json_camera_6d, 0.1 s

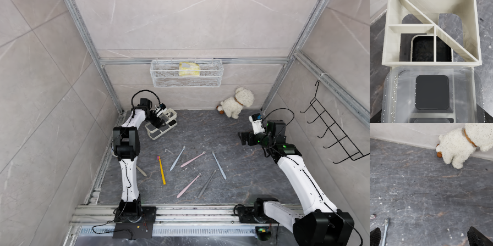R 331 50 789, -20 -22 95, 97 -19 16, 95. L -169 -12 1043, 43 22 88, 68 56 -47, 80. Camera 877, -1 -65 -76
{"right": {"position": [0.331, 0.050, 0.789], "rotation": [-0.149, -0.955, -0.257, 0.967, -0.195, 0.162], "gripper": 0.095}, "left": {"position": [-0.169, -0.012, 1.043], "rotation": [0.595, -0.798, -0.093, 0.679, 0.562, -0.473], "gripper": 0.080}}

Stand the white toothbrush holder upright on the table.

{"right": {"position": [0.331, 0.050, 0.789], "rotation": [-0.149, -0.955, -0.255, 0.967, -0.194, 0.163], "gripper": 0.055}, "left": {"position": [-0.168, -0.016, 1.037], "rotation": [0.595, -0.798, -0.093, 0.679, 0.562, -0.473], "gripper": 0.039}}
